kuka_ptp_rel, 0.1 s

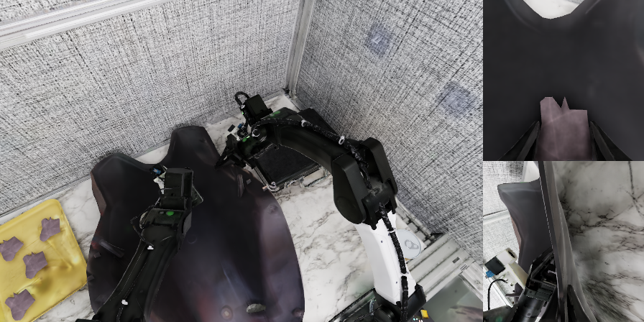R joints 4 136 111 -44 -53 43, 515 -141 111, 18 80 -57, -39 -47 -79, 8. L joints -34 139 110 -21 -13 -37, 521 -17 54, 63 -17 -76, 2 -97 24, 50. Camera 152 -2 752, 46 -27 -85, -51 -86 -1

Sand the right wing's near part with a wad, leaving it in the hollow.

R: GRIP(1.2)
L: PTP_REL {A1 0.00, A2 -0.05, A3 -0.05, A4 0.06, A5 -0.02, A6 0.01}
L: GRIP(11.0)
